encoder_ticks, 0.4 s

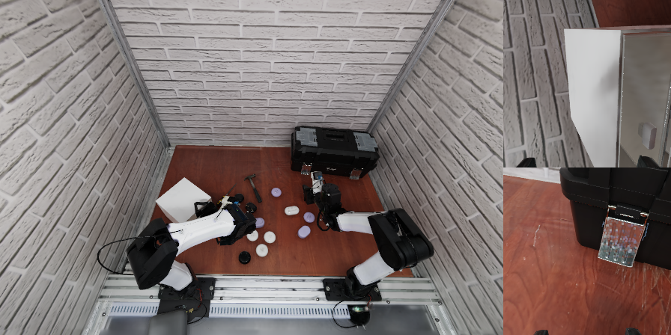R joints 17 91 30 38 4 0, 406 -201 92, 89 18 -41, 22 -98 4, 44. L joints -52 84 53 -86 -69 -28, 231 263 178, 64 69 -33, -22 -24 -94, 60. Camera -121 81 877, 63 -1 -78, 0 -100 2
2237,3084,2389,2481,2090,2046,44,1461,3003,2651,1074,1262,1727,60

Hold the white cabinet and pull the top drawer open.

2324,3119,2460,2424,2134,2069,44,1504,2966,2694,1014,1341,1793,60
